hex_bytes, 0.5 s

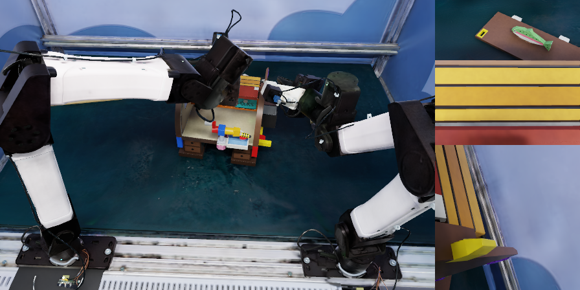R 163 488 663, -49 7 87, 32 -91 25, 0. L 8 480 631, 15 54 83, 98 0 -18, 40. Camera 686, 0 74 68, 100 0 0

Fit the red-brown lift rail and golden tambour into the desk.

800800800800800800FFF7B07F17E87F4802831FFF
